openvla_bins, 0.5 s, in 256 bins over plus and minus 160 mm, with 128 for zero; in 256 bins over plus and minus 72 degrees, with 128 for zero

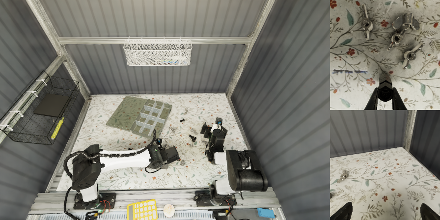R 297 96 907, 22 -56 80, 97 20 -12, 94. L -30 288 819, 3 33 94, 100 0 -3, 20. Camera 874, -1 -63 -77

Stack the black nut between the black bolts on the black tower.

128 128 128 128 128 128 255 128 128 128 128 128 128 0
